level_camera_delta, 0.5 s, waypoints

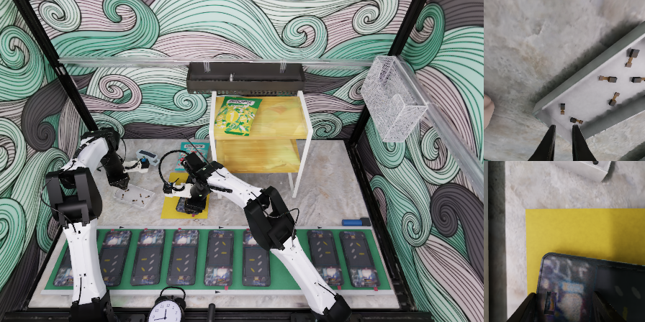R -185 853 519, -45 89 7, 2 -7 100, 60. L -442 842 593, 0 100 -1, 46 -1 -89, 17. Camera 887, 0 76 65, 100 -1 0

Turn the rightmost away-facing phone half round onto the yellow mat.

R500532498499500497459 L500499499500501499499
